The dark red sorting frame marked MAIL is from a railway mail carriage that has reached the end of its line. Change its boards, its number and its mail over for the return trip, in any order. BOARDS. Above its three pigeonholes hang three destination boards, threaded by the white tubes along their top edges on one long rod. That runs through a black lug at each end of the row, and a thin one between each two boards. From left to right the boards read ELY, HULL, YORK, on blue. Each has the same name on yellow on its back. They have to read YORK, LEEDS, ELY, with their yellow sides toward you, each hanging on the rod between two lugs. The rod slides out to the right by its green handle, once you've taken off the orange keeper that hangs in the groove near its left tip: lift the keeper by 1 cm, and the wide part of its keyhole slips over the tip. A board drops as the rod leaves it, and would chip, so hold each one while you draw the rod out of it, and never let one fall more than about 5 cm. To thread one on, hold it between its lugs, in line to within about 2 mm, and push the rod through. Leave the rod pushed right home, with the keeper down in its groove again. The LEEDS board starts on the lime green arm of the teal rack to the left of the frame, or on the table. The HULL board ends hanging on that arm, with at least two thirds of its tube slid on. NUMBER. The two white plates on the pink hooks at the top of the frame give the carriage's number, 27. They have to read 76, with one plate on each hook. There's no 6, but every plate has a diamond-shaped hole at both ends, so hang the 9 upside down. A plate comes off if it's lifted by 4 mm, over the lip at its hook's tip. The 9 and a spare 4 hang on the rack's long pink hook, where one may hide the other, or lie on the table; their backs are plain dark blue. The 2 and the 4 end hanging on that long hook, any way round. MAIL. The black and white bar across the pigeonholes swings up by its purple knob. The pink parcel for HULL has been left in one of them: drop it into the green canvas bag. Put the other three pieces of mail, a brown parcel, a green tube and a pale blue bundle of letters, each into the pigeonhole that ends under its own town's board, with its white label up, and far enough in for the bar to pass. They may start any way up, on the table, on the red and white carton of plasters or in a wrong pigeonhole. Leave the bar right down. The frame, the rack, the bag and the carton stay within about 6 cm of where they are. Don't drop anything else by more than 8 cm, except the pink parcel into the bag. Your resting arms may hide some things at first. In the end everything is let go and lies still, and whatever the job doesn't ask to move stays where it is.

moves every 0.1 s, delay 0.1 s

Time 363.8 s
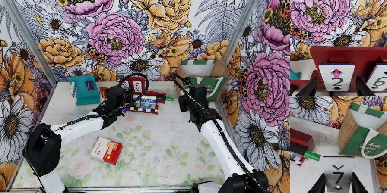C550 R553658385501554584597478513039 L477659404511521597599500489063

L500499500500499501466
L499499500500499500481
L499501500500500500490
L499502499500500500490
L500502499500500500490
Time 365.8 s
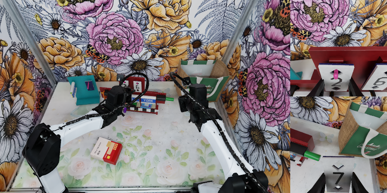C550 R553658385501554584597478513040 L477659404511524597599502488040

L500480481503500497490
L497481479503499497490
L498489485502499498490
L499494491501500498490
L500495495
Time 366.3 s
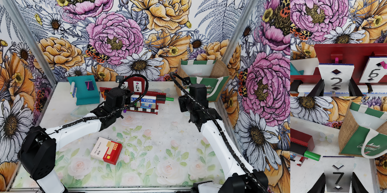C550 R553658385501554584597478513040 L477658400511523597599502488040

L500493496
L501489496502500498490
L501489496502500498490
L501489496502500498490
L501490496502500497490
L501490496502500497490
L501490496502500498490
L500492497
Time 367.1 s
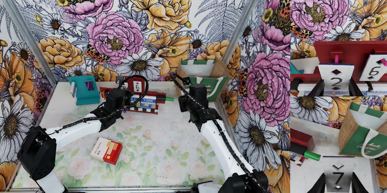C550 R553658385501554584597478513040 L477658399511523597599502488040

L499495498
hold
hold
L500502500
hold
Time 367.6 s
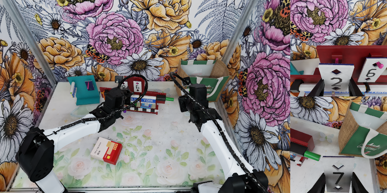C550 R553658385501554584597478513040 L477656399511521597599500488040

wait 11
L497500489501500498490
L494498478501500496490
L473501484502498495490
L454498498504496494490
L435503512506493495490
L425510520506492497490
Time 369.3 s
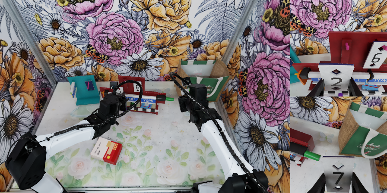C550 R553658385501554584597478513040 L465660394508522597600498492040

L428519520505493499490
L435523520505494500490
L441524519505494499490
L445528520505494499490
L455537522501495501490
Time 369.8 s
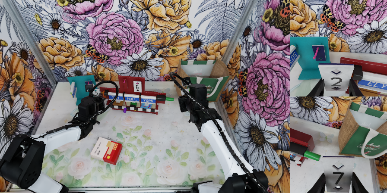C550 R553658385501554584597478513040 L434672401491520598599497509040

L462544522498497502490
L476532525498499502490
L484520527
L492506526
L496494526504502501490
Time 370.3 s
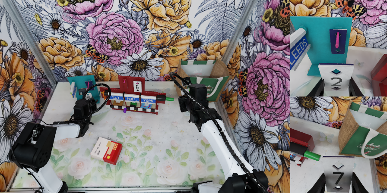C550 R553658385501554584597478513040 L423687407485526595599499515040

L498490518504502501490
L499494513503502501490
L499498508
L498500508
L498500508
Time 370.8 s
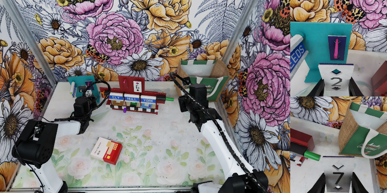C550 R553658385501554584597478513040 L423685411486523596599498515040

L498500508
L498500506
L499499504
L500498502
L501498501
